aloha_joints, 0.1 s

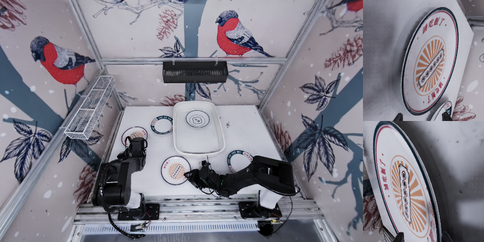R joints 68 101 27 40 7 94, 166 57 27, 40 72 -57, -29 -49 -82, 34. L joints 3 83 24 21 -17 -104, 348 365 62, 74 33 -59, 54 24 81, 34. Camera -132 99 868, 65 -2 -76, -2 -100 0
[0.046, 1.444, 0.422, 0.367, -0.301, -1.823, 0.37, 1.184, 1.766, 0.479, 0.691, 0.115, 1.635, 0.37]

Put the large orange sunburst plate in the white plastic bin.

[0.046, 1.444, 0.422, 0.367, -0.301, -1.823, 0.36, 1.166, 1.796, 0.531, 0.636, 0.105, 1.619, 0.32]
